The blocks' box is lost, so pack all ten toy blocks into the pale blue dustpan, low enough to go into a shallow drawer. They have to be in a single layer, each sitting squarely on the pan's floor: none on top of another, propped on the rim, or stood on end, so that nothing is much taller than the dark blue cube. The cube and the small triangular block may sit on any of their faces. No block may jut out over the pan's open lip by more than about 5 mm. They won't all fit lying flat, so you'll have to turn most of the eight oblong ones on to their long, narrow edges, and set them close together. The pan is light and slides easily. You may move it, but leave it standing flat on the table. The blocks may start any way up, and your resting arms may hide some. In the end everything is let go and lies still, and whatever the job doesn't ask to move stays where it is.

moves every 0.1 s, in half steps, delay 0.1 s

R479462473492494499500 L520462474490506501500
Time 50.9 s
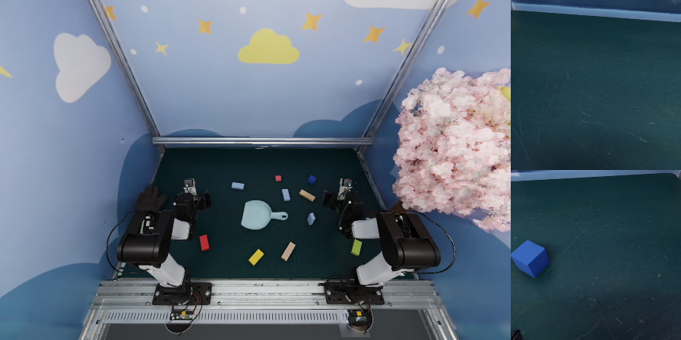C550 R595693383513537592599502485095 L436699384492541591600501508096

R458424449483486499500 L539424447481514503500
R442388428477480499500 L556386427476518503500
R435382421470478497500 L563382420470522502500
R438420408455480494500 L561416412454520506500
R438454397442480492500 L557446399443520508500
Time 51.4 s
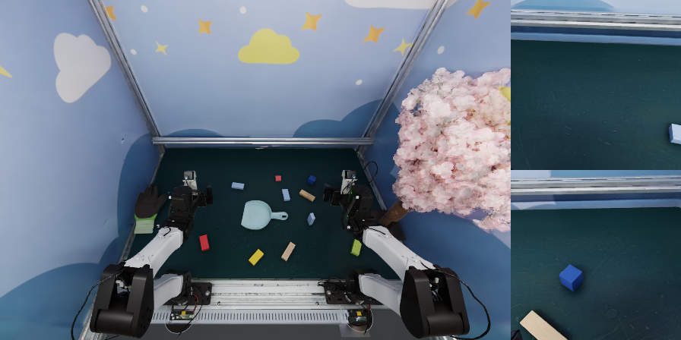C550 R584665374502537593600502497095 L446672374502543590600502497096

R443462390438480491500 L553452391440520510500
R449448388443482489500 L548440388444518509500
R452434388447484491500 L544428387448516508500
R456428387451486493500 L542420388451514508500
R459426387452488491500 L540418388453512510500
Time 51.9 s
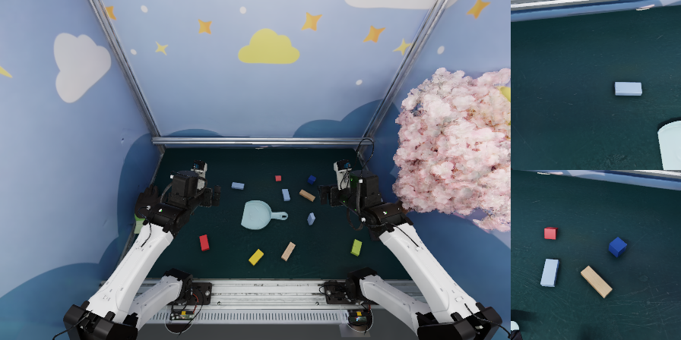C550 R568645359487558580599500516095 L461652357516564575598502478096

R461430390453488489500 L537422390454512511500
R463430391451490487500 L532424389452510513500
R468426392454490487500 L528420390455510513500
R495462419464498486500 L507454417465502512500
R520500445474506486500 L482492444475496511500
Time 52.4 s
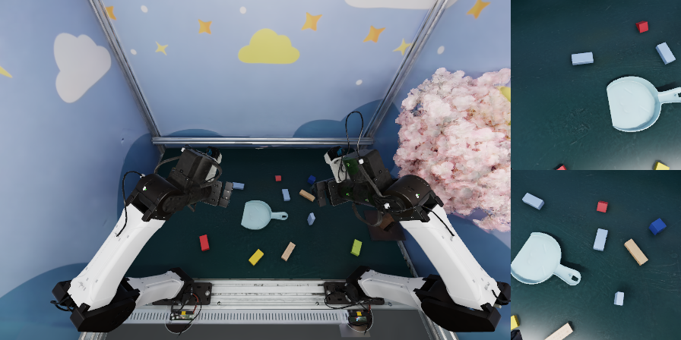C550 R553624343476572564595503532095 L475629341525577558593498463096

R536528465480512486500 L465522464482490513500
R528520480488510489500 L473516481490492509500
R519508491495508494500 L481504490497494505500
R514504495497506497500 L486500496498494504500
R509500498 L490498498
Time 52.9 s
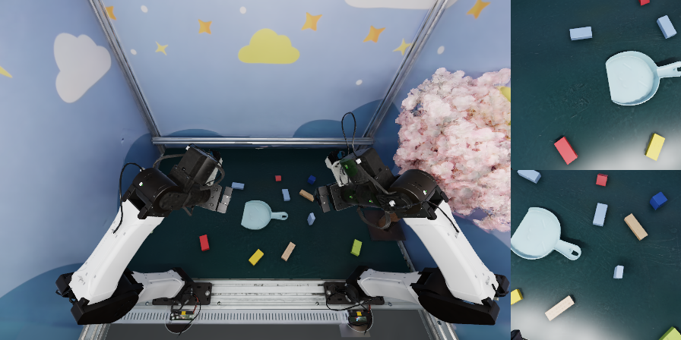C550 R557628340483579559596500528095 L471633336519583552594500465096

R504498499 L494494500
L499494501
L501494501
R500496500
hold
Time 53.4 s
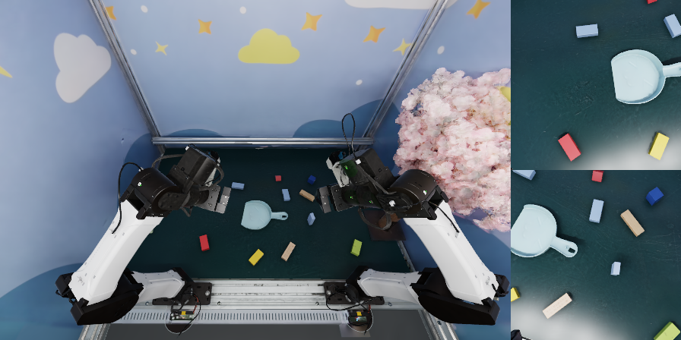C550 R558628339484579559596500527095 L470632336517584552594501467096

hold
hold
hold
R491516526500502500460 L493520498493494498460
R483534553499504499460 L486542496487488498460
R469564592496506498477 L476576491477480499479
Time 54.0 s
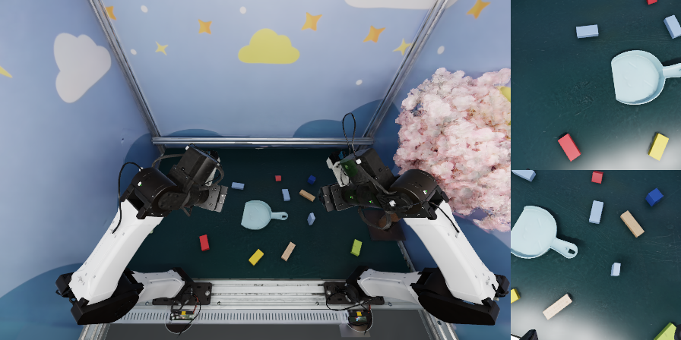C550 R558628340484579559597500525067 L470633336516584552595501468067

R455590618493506498500 L470598487470474497500
R445602634493504501500 L468604485468470494500
R440602638497504503500 L471604485469468492500
R442596637500504506500 L475604487471470491500
R442598634502504506500 L478604487472470490500
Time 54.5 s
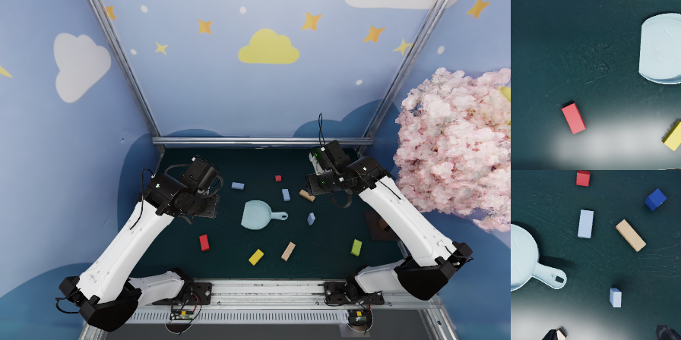C550 R551648365493584554599497517055 L462655334504594534599499489057

R446602633500504506500 L479604489475472490500
R448608629500506506500 L479604489475472490500
R450612627498506504500 L481606490476474491500
R451608626500506506500 L481606490476474491500
R451600629502508506500 L484608490476474491500
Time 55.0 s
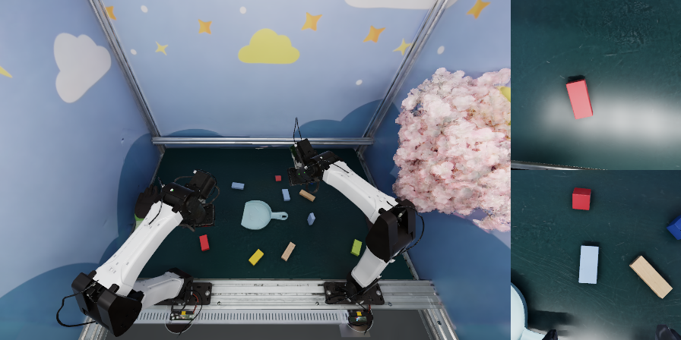C550 R544670386497586550599496512055 L456674332500598518600498507057

R454600629504510507500 L484612490476474491500
R455606625501510507500 L485614492476476491500
R459614619500510506500 L482614492478476493500
R469600597498510504500 L488596495481480493500
R476584575498508504500 L492578497486484493500
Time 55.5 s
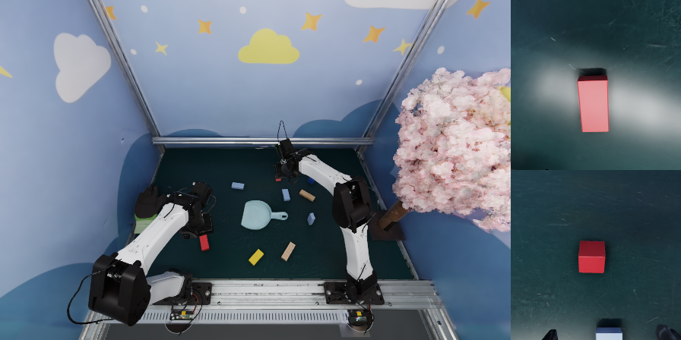C550 R535694412499587550600498506055 L451697330500600500597500525057

R489548542500506503500 L500546497492490494500
R496520522 L502524493495494494500
R501510510 L502512490496496496500
R501508507 L501512486495498497500
R502510506 L500512482492498497500
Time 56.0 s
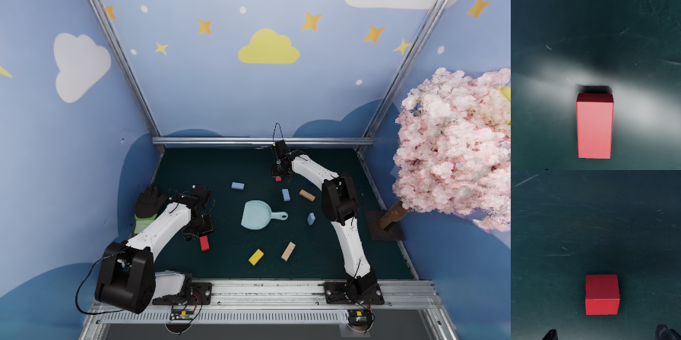C550 R533699417499587550600499504055 L451702332501600501596499529057

R502512506 L498512480492498497500
R501512504 L500510482493498498500
R503512503 L499506487
R500512500 L501502492
R501510499 L500500494
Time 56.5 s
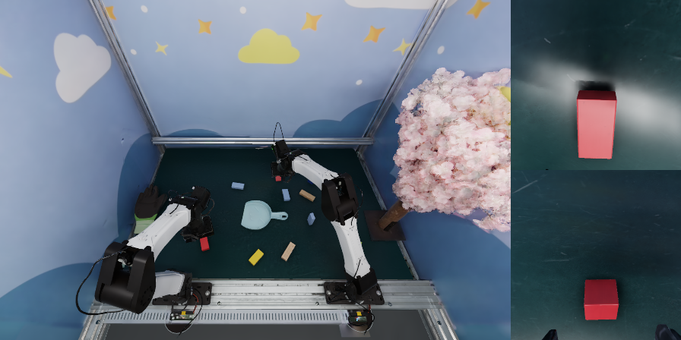C550 R533699418499586550600499503055 L451703331502600498595498530057

R499506499
hold
hold
hold
hold
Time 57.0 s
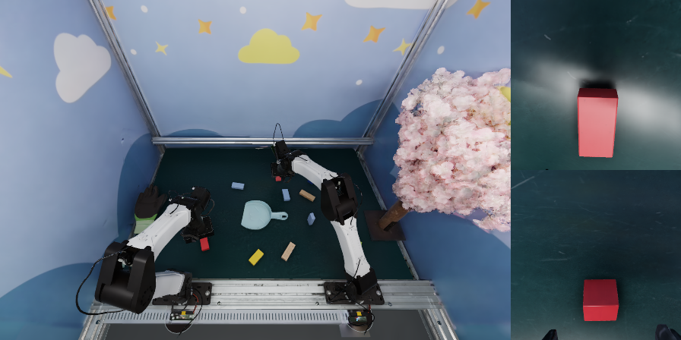C550 R533700418500587550600499503055 L451703330502600498595498530057

hold
hold
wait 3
R500516503499498501500 L503520500499500499500
R498532507 L504538499
R498546510 L504552502
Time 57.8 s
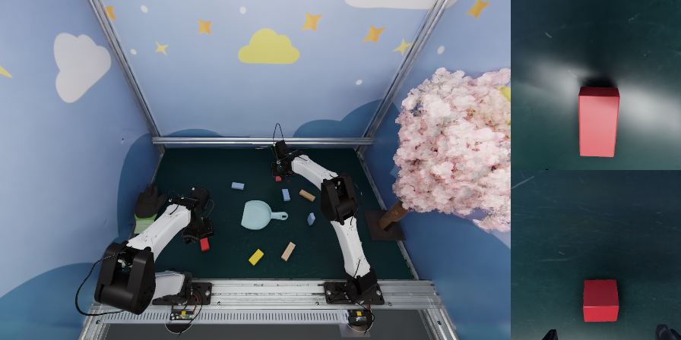C550 R533701418499587550600499503055 L451705329502600497595499530057

R499552508 L505554509
R501544507 L506546516
R501538504 L507540517
R501532501 L507530517
R501530499 L506524516
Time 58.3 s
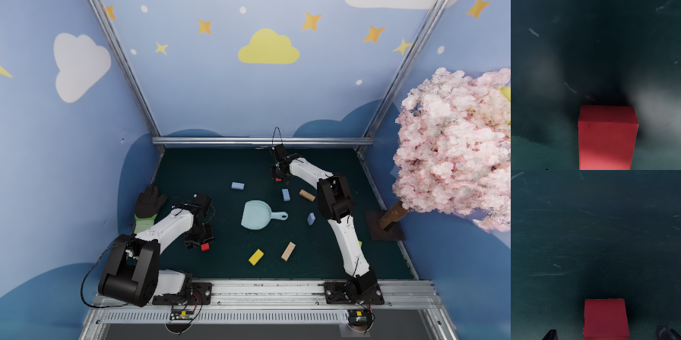C550 R533708421499586550600500503055 L450714328502600496595499530057

R503526495 L506516513
R505522493 L505510512
R506518492 L505508509
R506516492 L504508507
R505516490494498500500 L504508504
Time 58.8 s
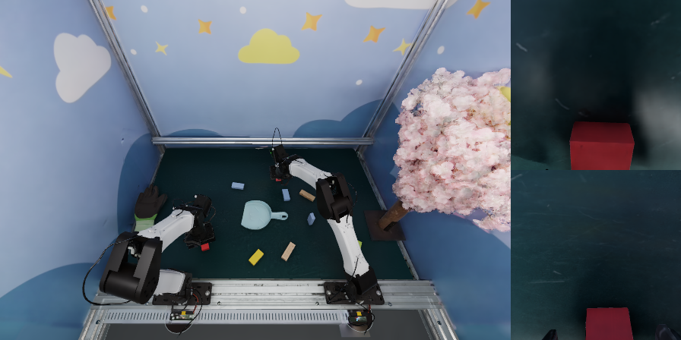C550 R532709421499586551600500503055 L451715329503600498595498530057

R506516489493498498500 L503506503
R505516490 L503504503
R503512492
R503508492
R502504493
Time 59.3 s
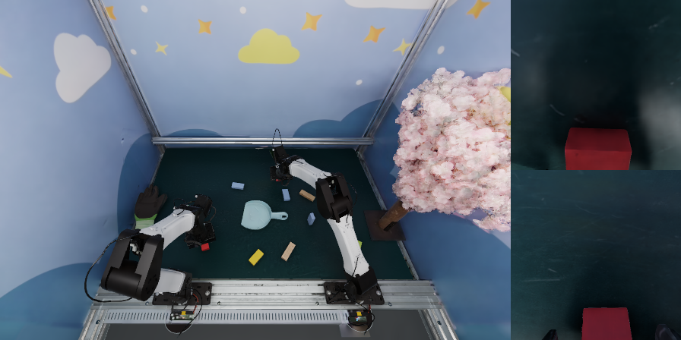C550 R533711421498587549600500503055 L451716330503600497595498530057

R502502496
hold
hold
hold
hold
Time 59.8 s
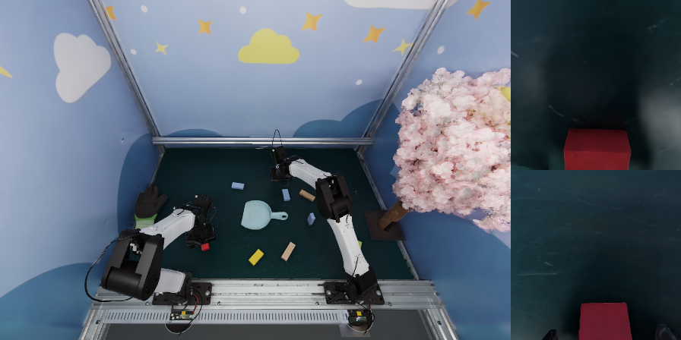C550 R533711420499588548600499503055 L451716330503600497595498530057

R501498501501500501463 L500500500500502500463
R499498501501500501463 L500500500500502500463
R500498503503500500480 L500500500500502500481
R499496501503500500491 L500500500500502500492
R499498501503500500491 L500500500500502500492
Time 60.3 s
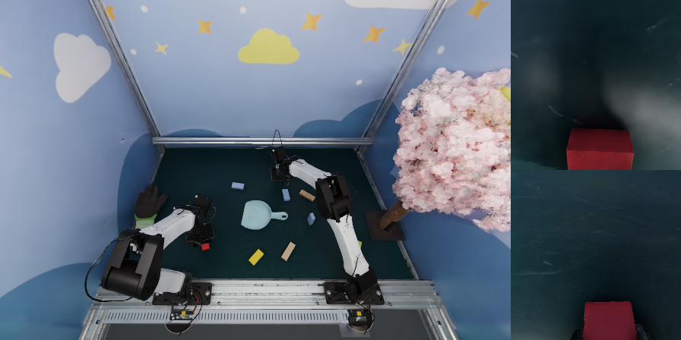C550 R533711420499588548600500503027 L451716330503600497595498530029

R500496500500500500491 L500500500500502500492
R502476493 L500478500
R502454487 L500456500
R503422479 L500422500
R503390470 L500396503
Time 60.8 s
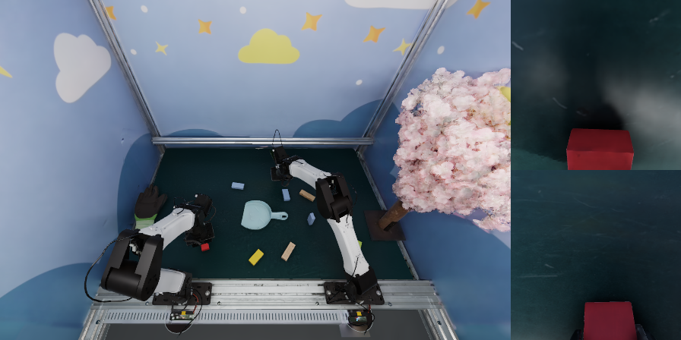C550 R533711420499588548600499503027 L451713330503600496595498530029

R485382452504504502490 L518406500509492486490
R463378440510508505490 L533428492514484474490
R438390405512516505490 L559442488524474458490
R421412372510520505490 L580438496535464443490
R420440355505526503490 L595440502541460432490
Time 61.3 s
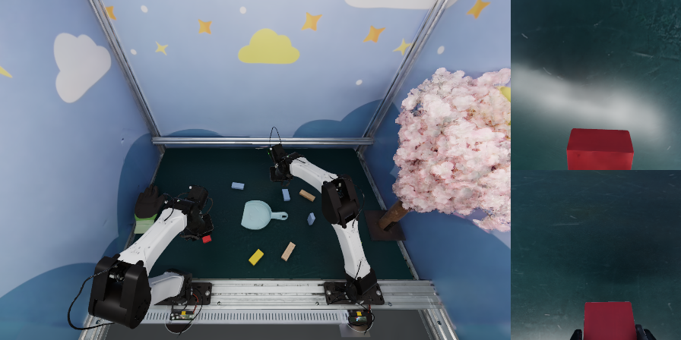C550 R527699404501589546600498501027 L458696331518598512591479535028

R425452355508532503490 L601442512544454426490
R433466364508536503490 L605446522544452423490
R439478364511540504490 L604444531547450421490
R462490408511534504490 L604442539549446417490
R485498447511528504490 L599438549552442414490
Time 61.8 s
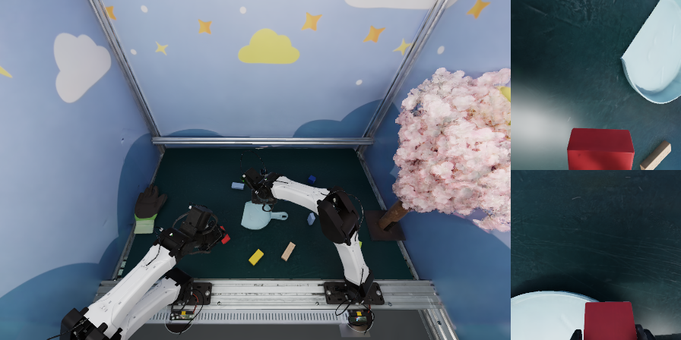C550 R509700373507589544600496491027 L477691328549576542566436540028

R505492488511522506490 L580436555549444422490
R513488512512520505490 L562430558544446429490
R506478516512514505490 L533424556533454444490
R502472517512510505490 L515430548525466459490
R503472513511506504490 L503442537517476471490
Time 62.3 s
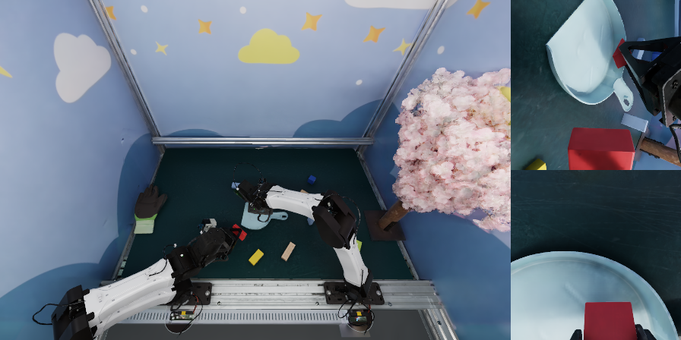C550 R510703370510589544599497484027 L488687333557550565535414536029

R503472513510506502490 L501458526513484478490
R505472512510506502490 L502468517510490484490
R505472512510506502490 L501474513508492488490
R504472510508504503490 L501480510506496492490
R501474507505502503490 L500488506505498493490
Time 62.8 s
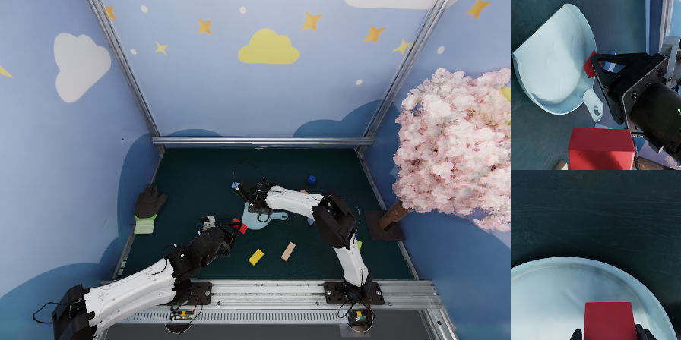C550 R510703371511588546598497482027 L489683336556543571527410534029

R500478506505502503490 L500492503
R499486501
R497494500
hold
hold
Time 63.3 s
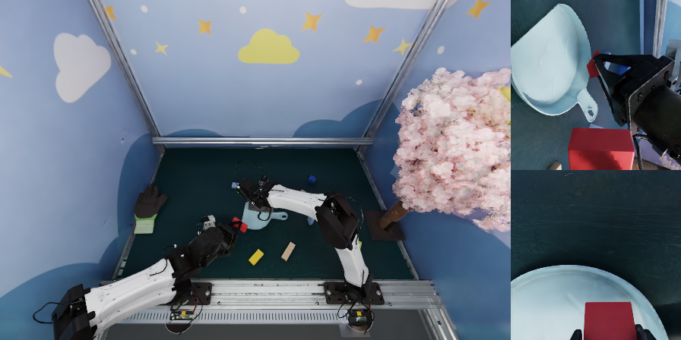C550 R510700372510587548598499481027 L489682336557542571525409533029

hold
hold
hold
hold
hold
hold
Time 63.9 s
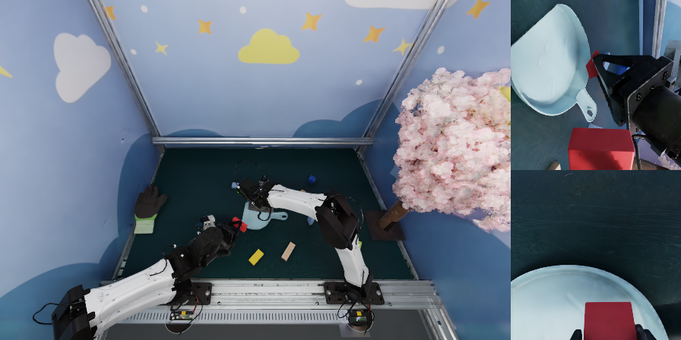C550 R510700372510587548598499481027 L489682336557542571525409533029

hold
R496506498497498503490
R492512494494498505490
R491518492494498505490
R488524489494498505490
R491532492
R495540491
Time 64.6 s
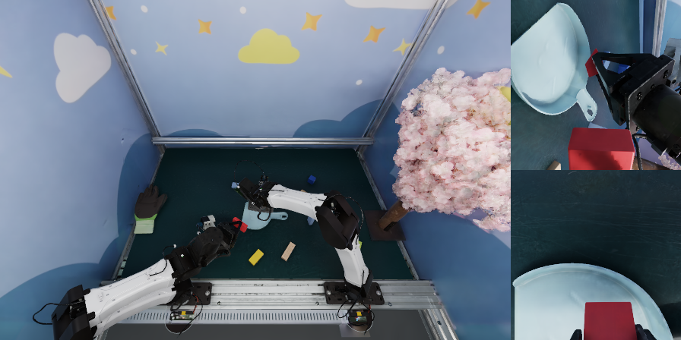C550 R509700372508587548598501481027 L489682336557542571525409533029

R499548493
R501554492493500498490
R499554493493500498490
R499558493493498498490
R502564490492498497490
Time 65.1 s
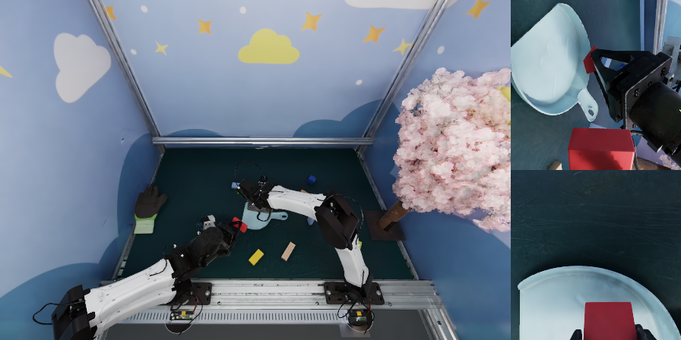C550 R509701372507587549598504481027 L489682336557542571526409533029

R504568489490498495490
R504562489492498494490
R504558489493498495490
R505552488493498495490
R506548489492498494490
